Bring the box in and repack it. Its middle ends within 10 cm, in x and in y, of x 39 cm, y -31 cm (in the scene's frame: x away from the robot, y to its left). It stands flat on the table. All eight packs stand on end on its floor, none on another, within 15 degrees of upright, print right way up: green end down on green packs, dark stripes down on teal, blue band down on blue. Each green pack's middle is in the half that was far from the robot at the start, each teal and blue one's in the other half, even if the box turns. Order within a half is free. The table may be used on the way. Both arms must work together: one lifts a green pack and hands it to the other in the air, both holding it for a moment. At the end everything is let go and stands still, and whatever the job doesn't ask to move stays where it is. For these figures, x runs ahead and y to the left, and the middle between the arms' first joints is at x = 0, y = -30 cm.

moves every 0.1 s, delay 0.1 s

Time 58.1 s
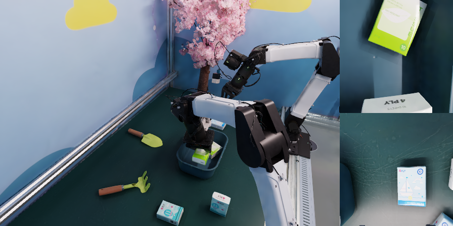C534 R563627461457590497553528580051 L535642398532592523589479458047

R471466418476503519500 L513440526546504480500
R469465419476502520500 L512443527545504481500
R469463419476503521500 L511443526544504483500
R471464428478502520500 L508448522537504489500
R472464436480502519500 L507453517530503492500
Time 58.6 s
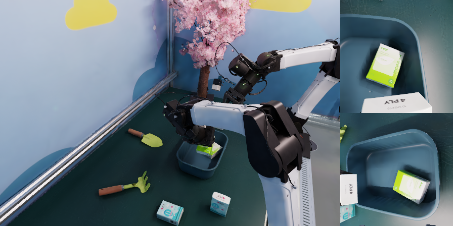C534 R554620426442576473542557570051 L538631402550568554584476452047

R478470456485503515500 L504460513522502496500
R484475469489503512500 L503466508516502498500
R489481485493504508500 L501469506513502499500
R492485494496503506500 L501471504511501500500
R494487499498503505500 L501472503511501500500
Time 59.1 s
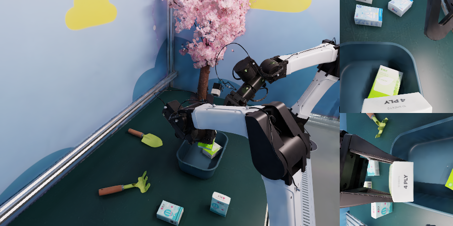C534 R549614410435565461534572561051 L539628405553558562583479448047

R495489500499502505500 L501473503510501500500
R495489500499502505500 L501476502509501500500
R496490500499502504500 L501484501506501500500
R497491500500502504500 L500493501
R498493500500501503500
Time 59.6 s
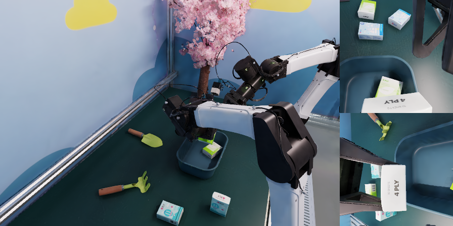C534 R548613410433563461534573559051 L539621406553552566583484446047

R499494500
R500496501
R500498501 L499502501
L499502501
hold
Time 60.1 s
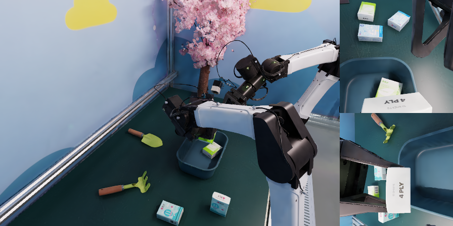C534 R548611410431561461532574559051 L539620406554552567583484446047

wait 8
R492502499
R485503499500500502500
R473512494
R463518489
R466519488500500502500
R472513487500500502500
R482500491500501503500
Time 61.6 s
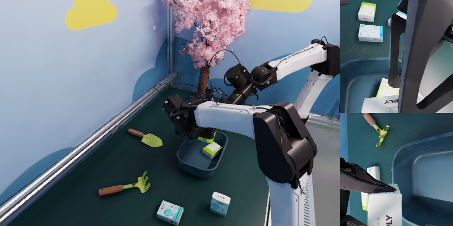C534 R540620408433563462534573560051 L539620406554552567583484446047

R487495495500501503500
R491494496
R493497497
R494498497
R494499497
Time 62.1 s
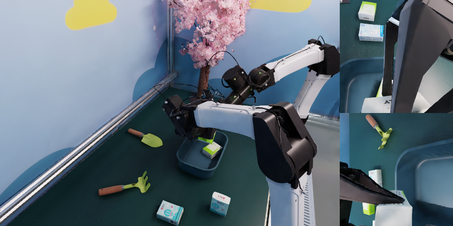C534 R537620407431562462533573560051 L539620406553552567583484446047

R495499498
R497499499
R499500499499500500466
R499500499499500501466
R500500500500500500482
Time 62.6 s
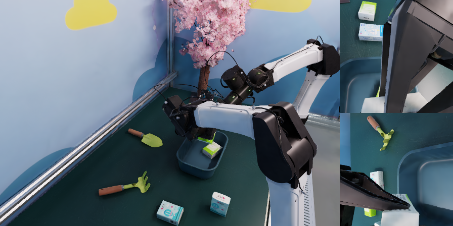C534 R536620406431562463533573559027 L539620406553552567583484446046

hold
hold
hold
R500499499499499501507
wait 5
L501500499500500499523
L501500498499501499523
L499498493499501499514
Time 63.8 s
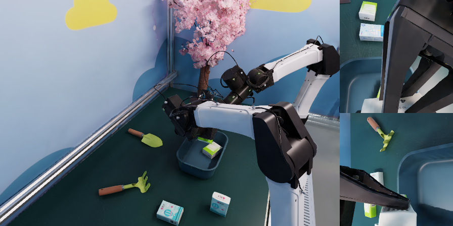C534 R535619406430561462532574559019 L539620406553552567583484446062

R503504501 L497495488
R505507502502500497500 L487487477
R505508502502501496500 L478478467499500499500
R503510503505501494500 L471478454496493501500
R501511503508501493500 L472485443493487502500
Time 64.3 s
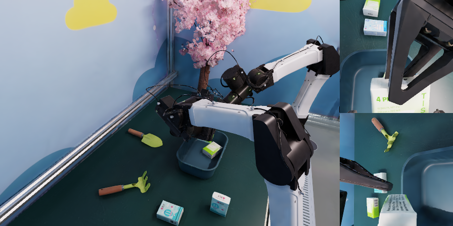C534 R535619406430560461531575559019 L532617400551554567584485448068

R495513501516501489500 L480499433488478504500
R488512498523501487500 L486505427485472508500
R482512496532501483500 L487509426483467510500
R482516499538502480500 L482512429482465511500
R482519501542502478500 L478518430481463511500
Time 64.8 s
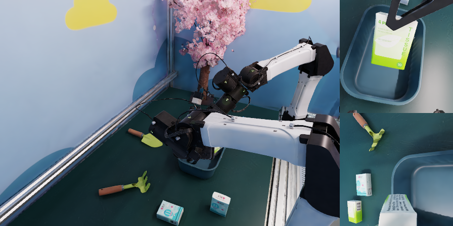C534 R529621402438574474538558573019 L525618374526566570596484479068

R486521505543502476500 L477521429481463510500
R490520507540502477500 L480519436483466509500
R494517509537502479500 L482516443485470508500
R500514511529502484500 L488511459489478506500
R504510511522502488500 L492508471492485505500
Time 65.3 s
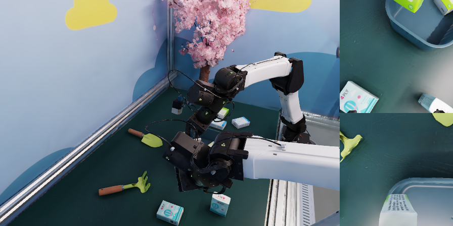C534 R515625395453588505543518588019 L519624350491581559597494522068

R511507514516502491500 L495505483495491503500
R511504514512502493500 L496503489497494503500
R511504512509502495500 L498501493498496502500
R508503509507501496500 L499501494499497502500
R506504508507501497500 L499500495499497502500
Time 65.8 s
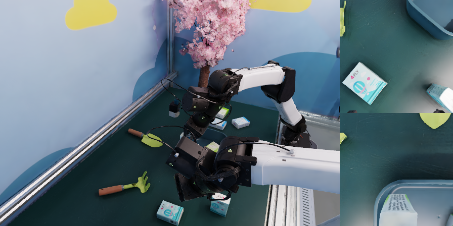C534 R515626396459590515545505589019 L517625345485583553595498530068

R506504507506501497500 L500500495499497502500
R504503505505501498500 L500500496
R503503503504501498500 L499500497
R501501501
hold
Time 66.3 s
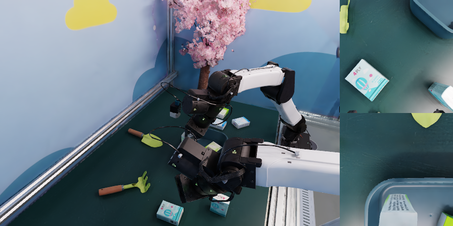C534 R517627398461590520545499589019 L517625344482583552595499533069

hold
hold
hold
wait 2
R497505497498500502500
R495510495498500503500
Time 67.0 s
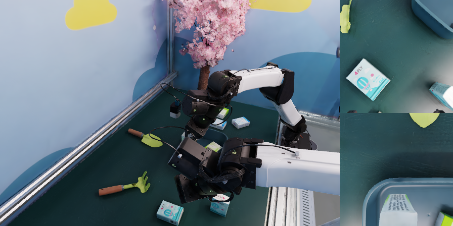C534 R517627398462590522545498589019 L517625344482583552594500533069

R495526494498500503500
R496532492497500504500
R498535493497500505500
R497529493496500507500
R495514494496500509500
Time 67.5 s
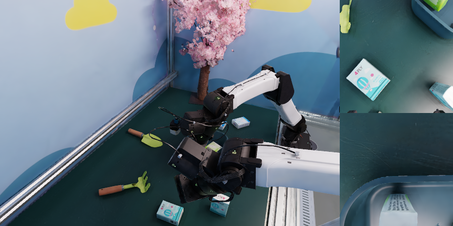C534 R519646398468592524545493589019 L517625344482583552594500533069

R494504495496500509500
R495504496496500506500
R499503496497500503500
R501503497497500501500
R503503497
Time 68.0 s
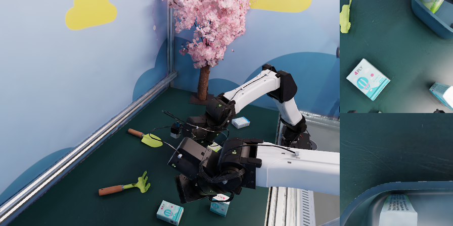C534 R517649397461589523546497589019 L517625344482583552594500533069

R503503497
R504503498
R504503498
R504502498
R503502498498500498516
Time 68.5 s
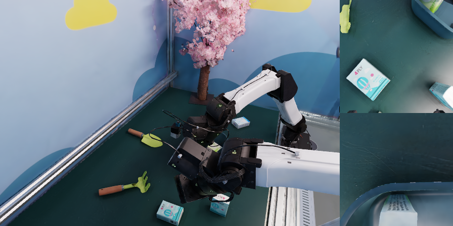C534 R517649397460589523546498589019 L517625344482583552594500533069

R503502498498499498516
R503502499499499498510
R503500501
R501491502
R502485503502500499500
